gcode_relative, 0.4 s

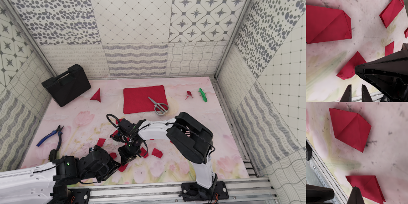R 130 63 26, -41 48 -78, 47 -62 -63, 0. L 108 85 51, 30 -50 -81, 46 -67 58, 15. Camera -106 -68 794, 62 -3 -79, -5 -100 0

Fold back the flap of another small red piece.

T1 G91 G1 X-0.7 Y-0.1 Z-0.1 A-0.1 B-0.1 C-0.3 S0.0
T2 G91 G1 X-0.3 Y0.2 Z-0.1 A0.1 B-0.3 C0.0 S16.0
